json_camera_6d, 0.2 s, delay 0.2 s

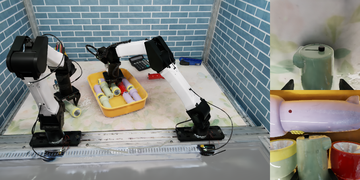R -125 -25 1138, -10 64 76, 92 -23 32, 36. L -323 82 1000, 0 82 57, 72 -40 57, 62. Camera 664, 1 -82 -57
{"right": {"position": [-0.125, -0.025, 1.138], "rotation": [-0.381, -0.733, 0.563, 0.919, -0.231, 0.320], "gripper": 0.036}, "left": {"position": [-0.323, 0.082, 1.000], "rotation": [-0.699, -0.411, 0.586, 0.716, -0.401, 0.572], "gripper": 0.062}}

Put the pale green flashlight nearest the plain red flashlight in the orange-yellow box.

{"right": {"position": [-0.122, -0.019, 1.135], "rotation": [-0.384, -0.714, 0.585, 0.918, -0.229, 0.324], "gripper": 0.000}, "left": {"position": [-0.323, 0.082, 1.000], "rotation": [-0.700, -0.409, 0.585, 0.714, -0.401, 0.574], "gripper": 0.062}}
